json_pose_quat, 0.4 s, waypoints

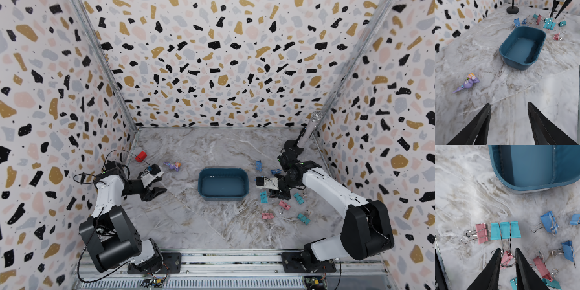R 252 -185 97, 7 30 -95, 99 -14 3, 20. L 265 296 153, 39 -70 -59, -87 -49 0, 60. Camera -123 74 891, 64 -2 -77, -1 -100 2
{"right": {"position": [0.252, -0.185, 0.097], "rotation": [0.093, -0.743, -0.650, -0.126], "gripper": 0.020}, "left": {"position": [0.265, 0.296, 0.153], "rotation": [0.229, 0.771, -0.451, 0.387], "gripper": 0.060}}

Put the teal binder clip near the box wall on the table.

{"right": {"position": [0.259, -0.182, 0.046], "rotation": [0.088, -0.732, -0.660, -0.144], "gripper": 0.000}}
